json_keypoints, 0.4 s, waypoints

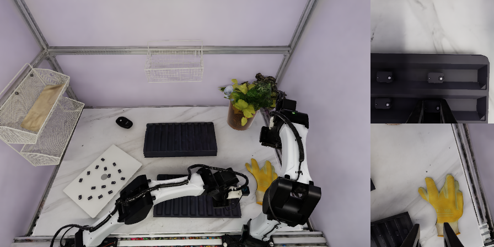R 331 -410 213, 28 -9 -96, -30 -95 0, 27. L 164 -239 28, -1 -42 -91, -100 3 0, 17. Camera -121 -55 905, 63 -2 -77, -2 -100 0
{"right": {"points": [298.1, -399.2, 327.4, 338.4, -387.5, 212.5, 324.1, -432.5, 212.6]}, "left": {"points": [165.3, -188.1, 137.0, 145.8, -238.1, 28.1, 182.4, -239.2, 28.2]}}

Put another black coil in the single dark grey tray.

{"right": {"points": [297.5, -399.0, 327.0, 337.6, -387.6, 212.0, 323.5, -432.1, 212.2]}, "left": {"points": [165.2, -189.1, 150.6, 138.6, -238.5, 41.4, 190.2, -240.0, 41.8]}}
